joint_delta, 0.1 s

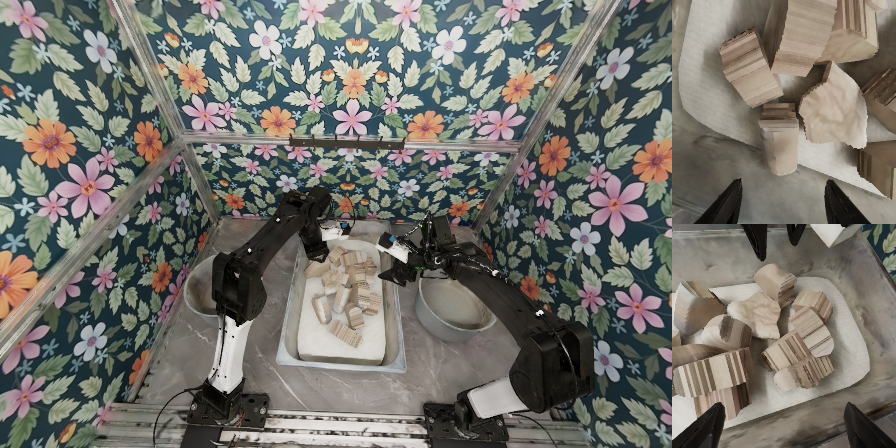R joints 17 86 73 -38 -32 -47, 343 -105 220, 32 66 -68, 94 -30 15, 79. L joints -24 122 122 -79 7 45, 403 99 182, 12 -18 -98, -94 -34 -5, 54. Camera -118 34 865, 69 2 -72, 4 -100 1

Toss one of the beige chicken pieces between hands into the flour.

R485523473613465503501 L501504504498477486499
